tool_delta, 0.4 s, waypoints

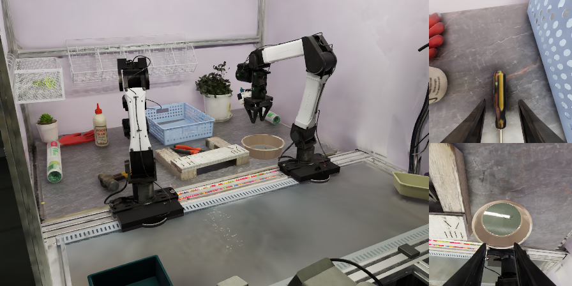R 173 449 1365, 0 100 0, 81 0 59, 45. L -344 552 1448, -22 80 57, 93 0 36, 54. Camera 587, 0 38 93, 100 0 0

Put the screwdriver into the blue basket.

R500500500500500500501 L487498525502503498501
